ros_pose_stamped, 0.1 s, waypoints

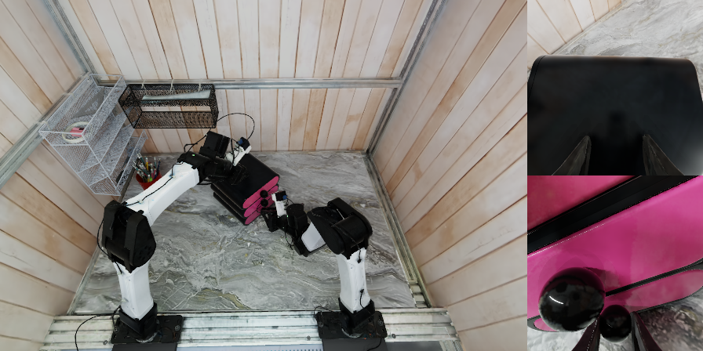R 390 -59 40, 69 64 -34, 54 -76 -36, 31. L 459 28 205, 48 -47 -74, -69 -72 1, 48. Camera -123 -49 880, 64 0 -77, -2 -100 -1
right_pose: {position: {x: 0.3904, y: -0.0595, z: 0.0402}, orientation: {x: -0.804, y: -0.146, z: -0.484, w: 0.313}}
right_gripper: {position: 0.0306}
left_pose: {position: {x: 0.4594, y: 0.0278, z: 0.2051}, orientation: {x: 0.865, y: -0.346, z: 0.336, w: 0.139}}
left_gripper: {position: 0.0477}

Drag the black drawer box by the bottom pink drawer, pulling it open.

right_pose: {position: {x: 0.3838, y: -0.0546, z: 0.0365}, orientation: {x: -0.808, y: -0.159, z: -0.473, w: 0.314}}
right_gripper: {position: 0.0176}
left_pose: {position: {x: 0.4589, y: 0.0212, z: 0.1953}, orientation: {x: 0.859, y: -0.351, z: 0.344, w: 0.143}}
left_gripper: {position: 0.0467}
